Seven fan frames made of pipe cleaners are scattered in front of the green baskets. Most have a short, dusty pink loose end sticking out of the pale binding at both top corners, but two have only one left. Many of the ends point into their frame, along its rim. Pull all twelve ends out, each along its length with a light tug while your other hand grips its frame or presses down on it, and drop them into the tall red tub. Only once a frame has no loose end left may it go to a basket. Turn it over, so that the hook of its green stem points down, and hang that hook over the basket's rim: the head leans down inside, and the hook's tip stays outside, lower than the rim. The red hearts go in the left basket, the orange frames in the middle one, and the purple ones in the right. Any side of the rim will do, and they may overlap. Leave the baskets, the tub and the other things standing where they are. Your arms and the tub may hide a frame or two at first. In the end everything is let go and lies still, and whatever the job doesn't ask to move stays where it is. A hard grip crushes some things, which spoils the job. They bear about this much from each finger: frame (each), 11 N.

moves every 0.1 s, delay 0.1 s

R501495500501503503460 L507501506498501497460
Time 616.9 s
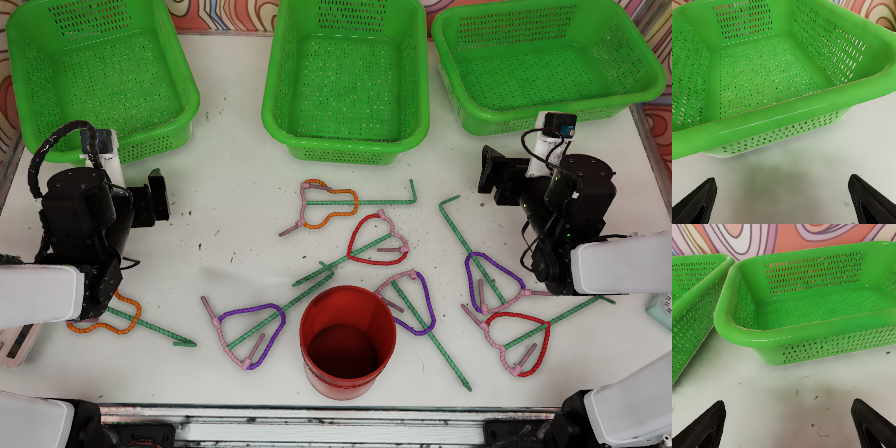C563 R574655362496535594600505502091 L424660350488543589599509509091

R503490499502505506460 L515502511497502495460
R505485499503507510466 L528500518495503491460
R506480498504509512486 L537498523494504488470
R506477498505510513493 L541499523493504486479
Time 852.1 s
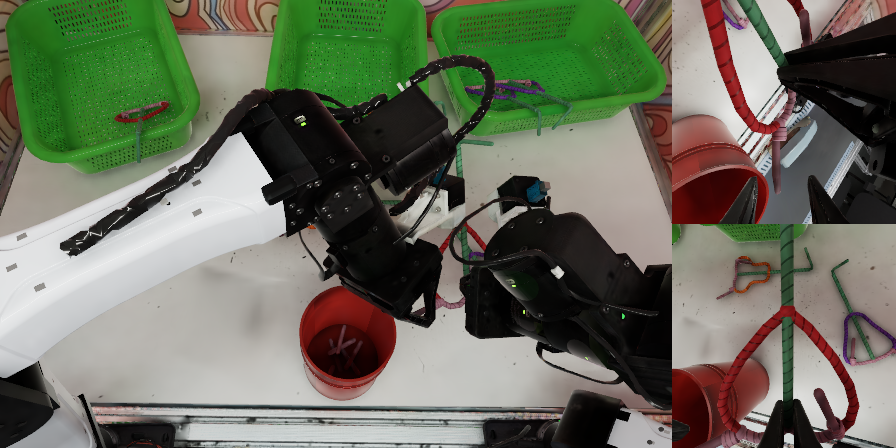C563 R539628295474584547597524511007 L523621282551580469557442442034

L505510502
L505509502
L504509501
L504509501
L504508501
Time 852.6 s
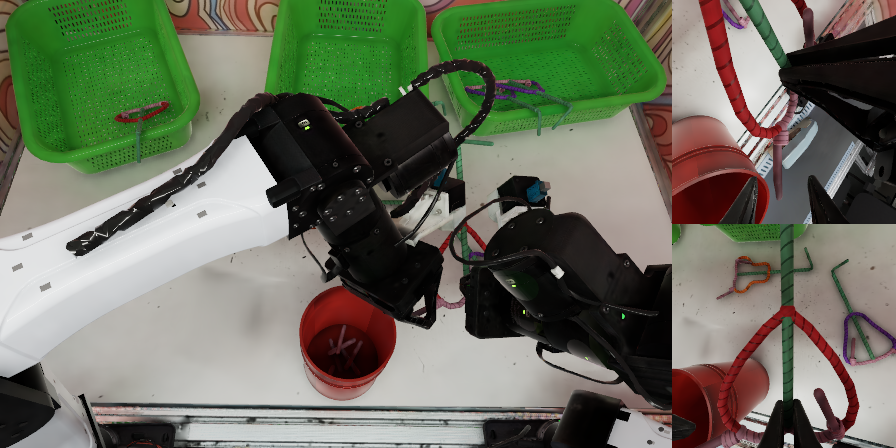C563 R539628295474584547597524511007 L524622282551580469557442442034

L502506501
L501503500
hold
hold
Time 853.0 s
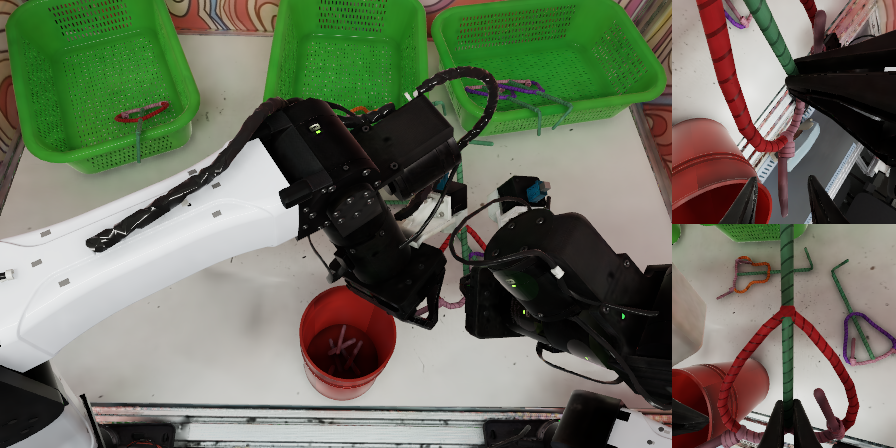C563 R539628295474584547597524511007 L525624283551580469557442442034

hold
L499499499500500500472
L499499500500500500472
L499499500500500500487
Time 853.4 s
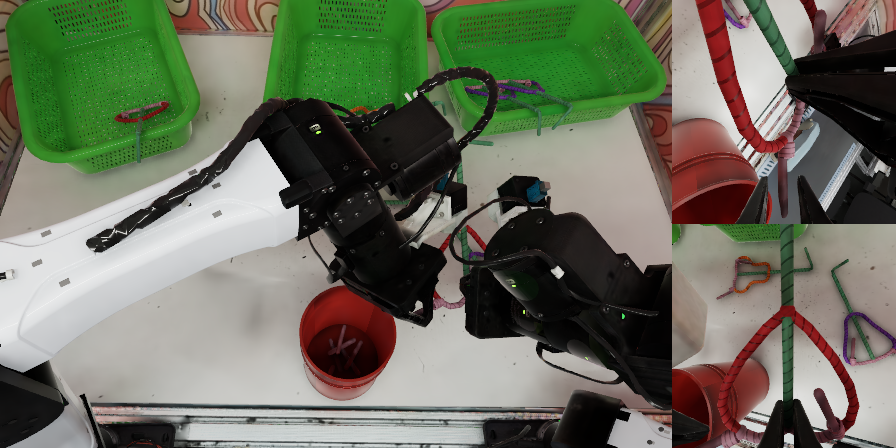C563 R539628295474584547597524511007 L525624283551580469557441443012

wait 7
L495498497
L492496495
L486492491500499503500
L481488489499498505500
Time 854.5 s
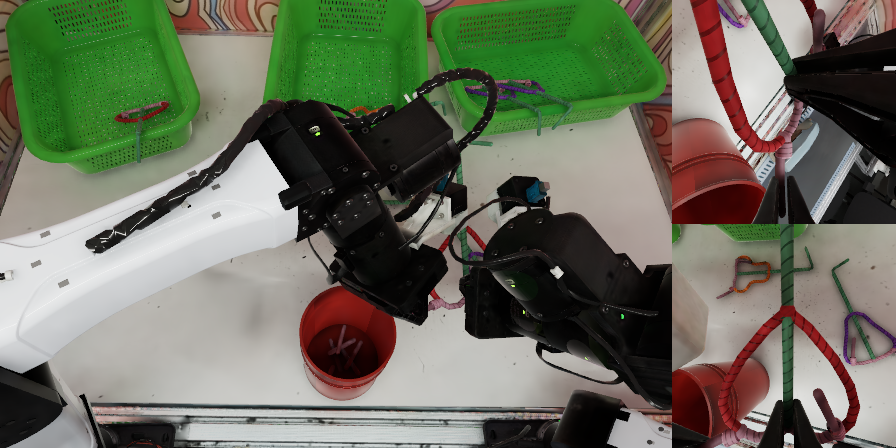C563 R539628295474584547596524511007 L525624282551580468557441443005

L478485487498498506500
R503501501 L476484485498498507500
R506502502 L476483484497498507500
R507503501500502497500 L478485485497499506500
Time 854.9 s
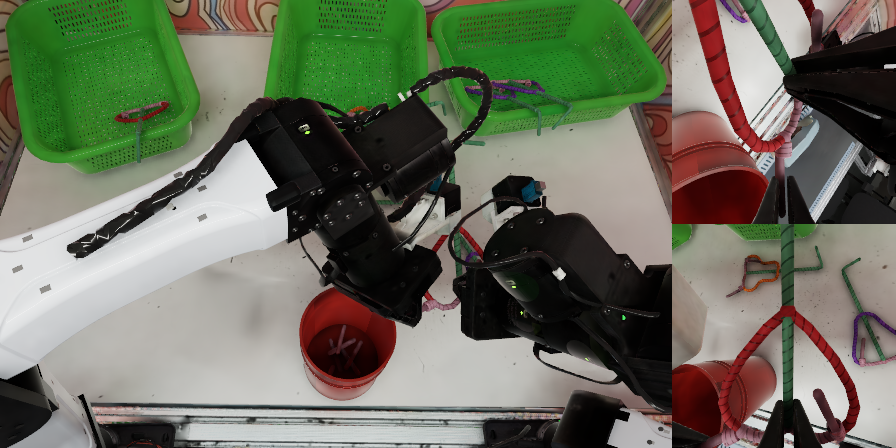C563 R536627295470583546595527513007 L523622282550581469559442444005

R509504501500502496500 L477485484497499507500
R510505501500502496500 L476484483497500507500
R510505501500502495500 L474483481496499507500
R511506501500502495500 L473482480496500507500
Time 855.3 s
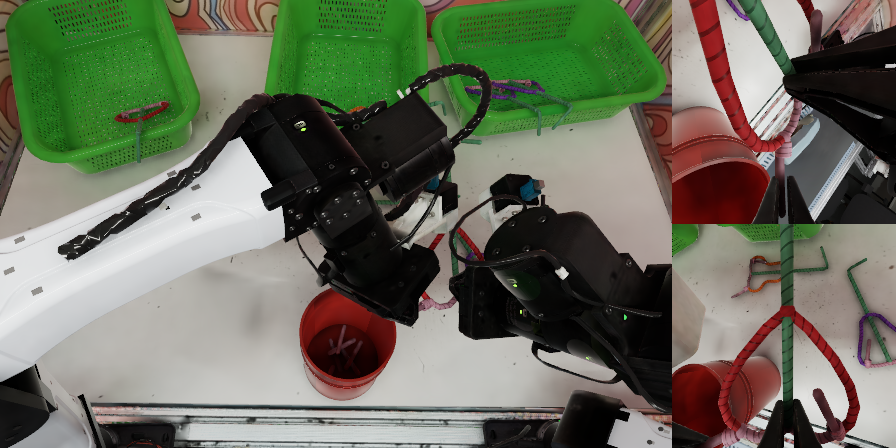C563 R535626295468583546595529514007 L522622282549582470561443444005

R512506502500503494500 L472482479495500508500
R513507502500503494500 L472483478495500508500
R515507502500503493500 L474485479495500508500
R516509502500503492500 L475487479495500507500
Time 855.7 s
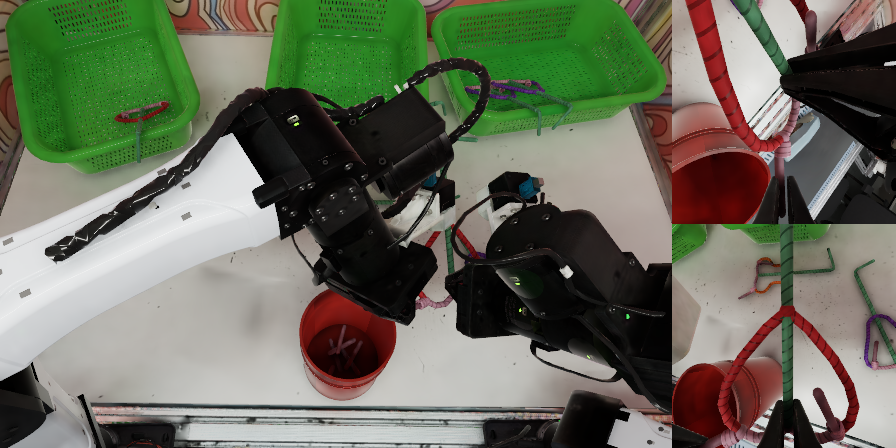C563 R534625295465582546594532515007 L521620281548583471562444444005

R516509502500503492500 L475487479495500507500
R517509502500504492500 L475487479495500507500
R517509502500504492500 L475487479495501507500
R517509503501504492500 L476487480495501506500
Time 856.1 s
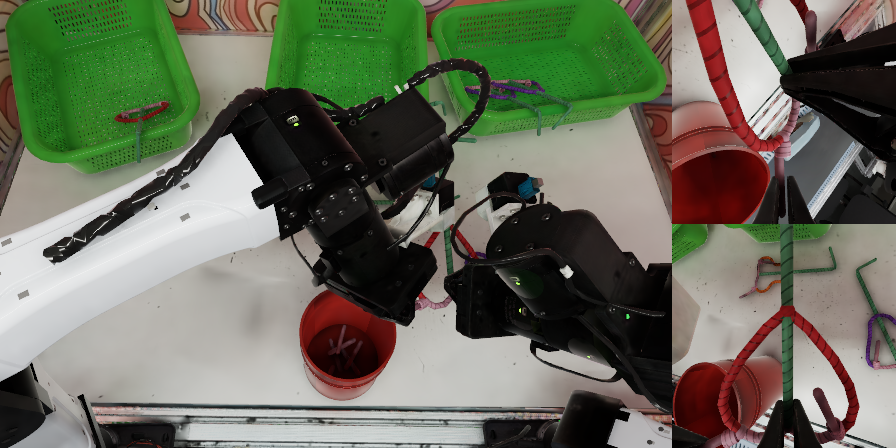C563 R534625295465582545593532515007 L521620281548583471562444445005

R517509503501504492500 L476487480495501506500
R517509503501504492500 L476487480495501506500
R517509503501504491500 L473486478494500507500
R517509503501504491500 L471484477494500508500
R517509503501504491500 L469483475494500509500
R517509503500504491500 L467482474494500509500
R518510502500504491500 L466481472493500510500
R519511502500504490500 L464481471492500510500
R520512503500504490500 L466483472492500510500
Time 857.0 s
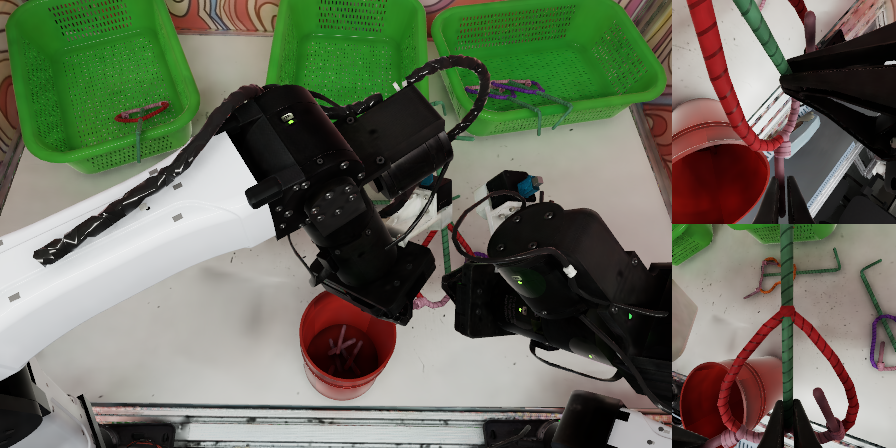C563 R532624295463581545593534516007 L520619281547583472563445445005

R522513503500505489500 L467484472492501509500
R523514503501505488500 L467485472493501509500
R523514503501505488500 L468485473493501509500
R523514503501505488500 L468485473493501509500
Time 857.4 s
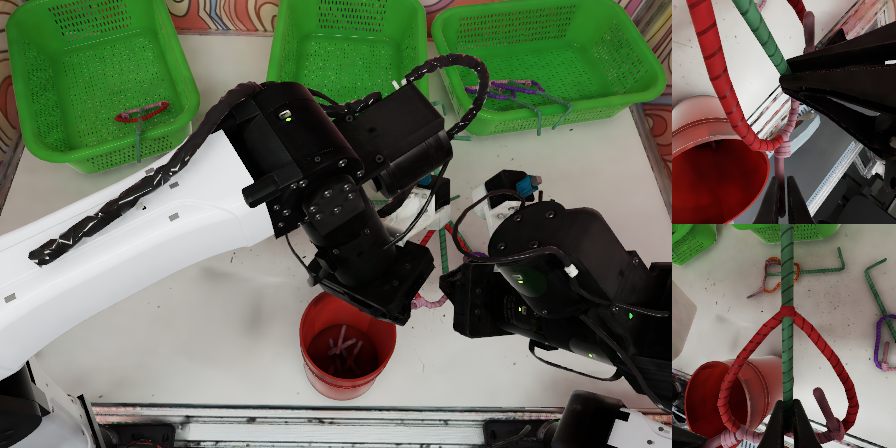C563 R532624295461581545592535517007 L519618281547584472564446446005

R524514503501505488500 L468485473493501509500
R524514503500505488500 L468486473492501509500
R524514503500505488500 L469486473492501509500
R524515503500505488500 L469486473492501509500
R524514503500505488500 L466485471492501509500
R524515503501505487500 L464483470492501510500
R524514503501506487500 L464483470492501510500
R525515504501506487500 L462482468491501511500
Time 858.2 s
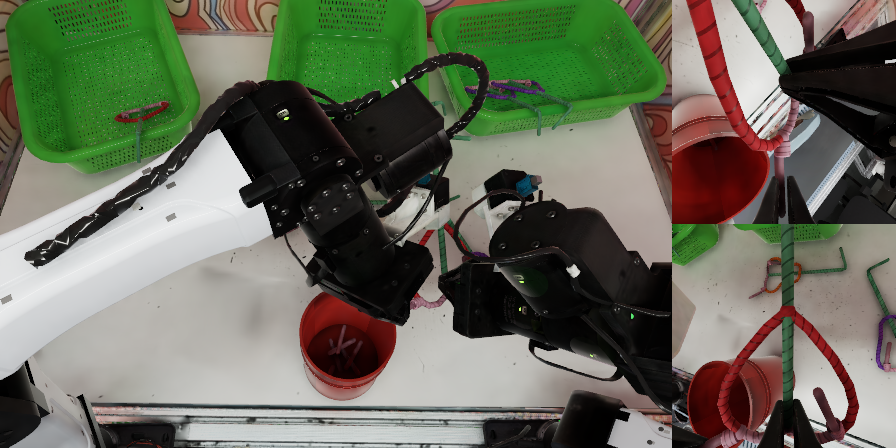C563 R531624294460580545592536517007 L519618281547584472564446446005

R526515504500506487500 L461481467491501511500
R526515504500506487500 L461481467491500511500
R527516504500506486500 L461482467491501511500
R528517504501507486500 L462483468491501511500
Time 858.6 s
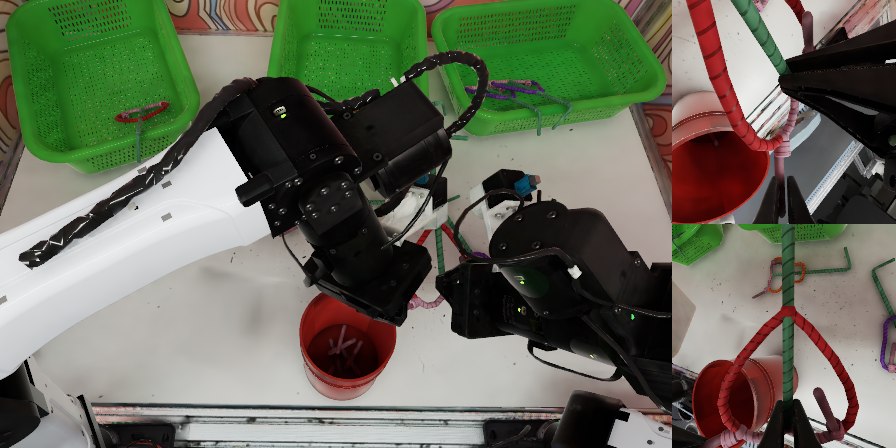C563 R531623294459580544591537518007 L518617280546584472565447446005

R529517505501507485500 L463483468491501510500
R529517505501507485500 L463484468491501510500
R529518505500507485500 L463484468491501510500
R529518505500507485500 L463485468491501510500
R529518504500507485500 L463485468491501510500
R530518504501507485500 L464485468491502510500
R530519505500507484500 L464485468486498510500
R531520506500507484500 L464485468481495509500
R532521507500507484500 L464485467478493509500
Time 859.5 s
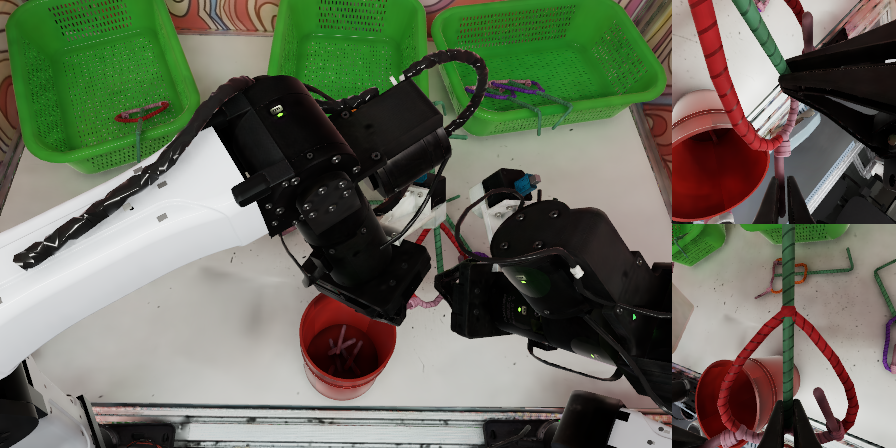C563 R530623294458579544591538518007 L518617280546585472566447447005

R534523508501507484500 L465485466475492508500
R536525509501507484500 L465485465477494509500
R537527509501507484500 L465486464479495509500
R537527508500507483500 L465487464481497510500
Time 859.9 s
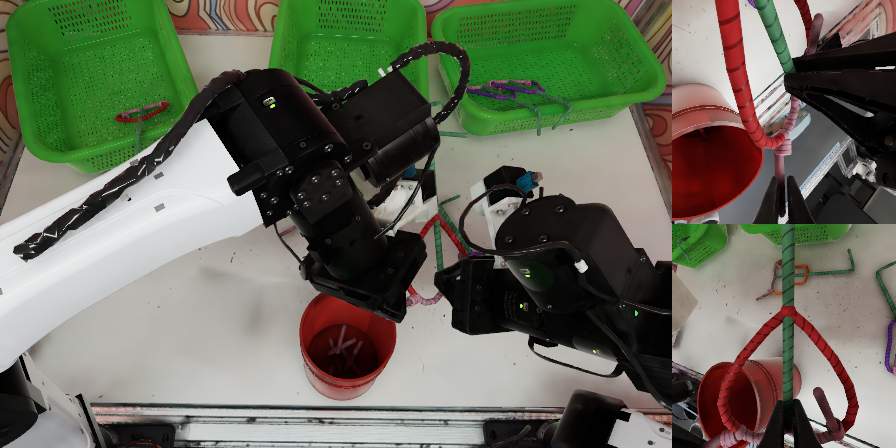C563 R530623295456578544590540518007 L518616281549581469568442456005

R537527507500507481500 L463488464482499510500
R535526506500507481500 L462487463483500511500
R536526506500507481500 L463487463484500511500
R536526506500508481500 L463487462484500511500
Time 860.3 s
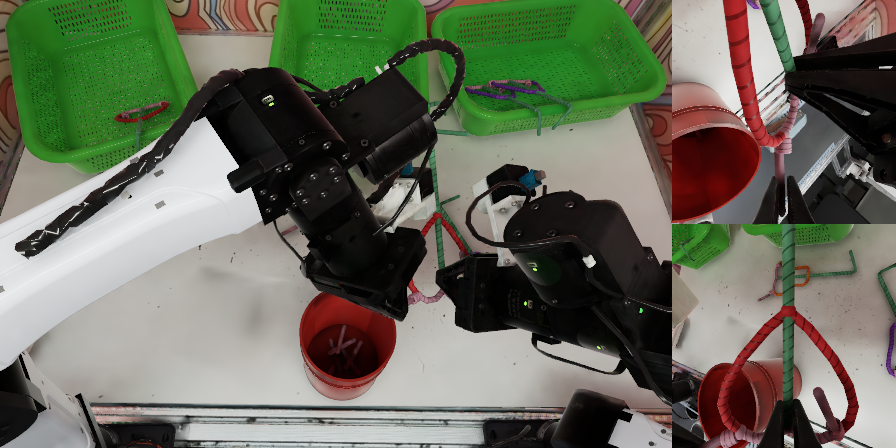C563 R531623296455578544589541519007 L519616281551580468569440459005

R536526505500508481500 L462487463484500511500
R536526505500508481500 L462487464484500511500
R536526505500508481500 L462487464484500511500
R535526506500508481500 L462487463484501511500
R536527506500508481500 L462487463488497510500
R537528507500508481500 L463487464491494509500
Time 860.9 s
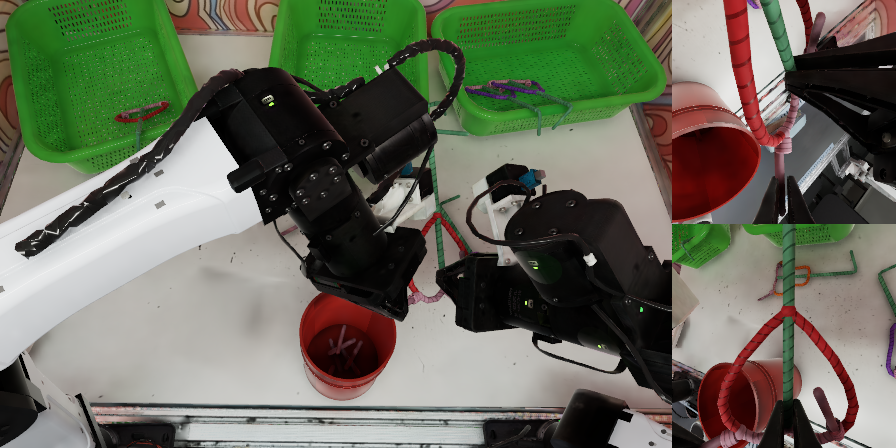C563 R531623296455578544589541519007 L519616281551580468569440460005

R538529508500508481500 L463488465494492508500
R540530509500509480500 L464488466496491508500
R542532509500509479500 L464489466491497512500
R543534509500510478500 L464490467484502516500
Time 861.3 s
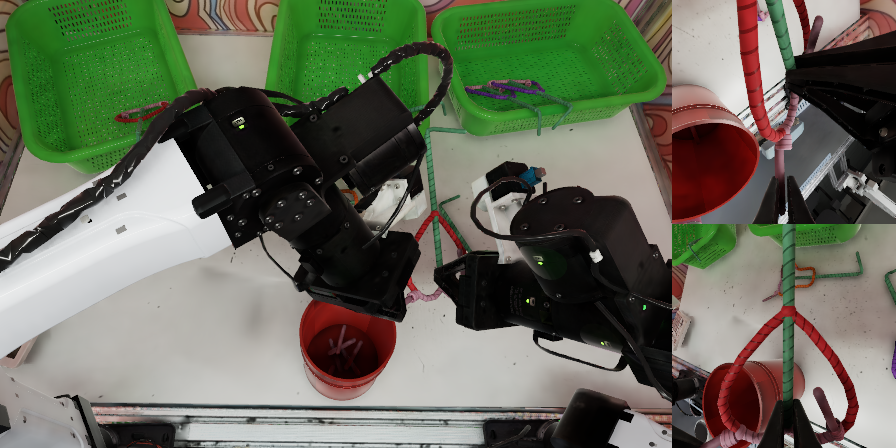C563 R530622296452576543588543521007 L518615281555580476570440462005

R545536509500510477500 L464491466481506517500
R544535508499510478500 L466493466479507517500
R519517502500502489500 L481498480487506510500
R503506501501499497500 L491501489492504505500
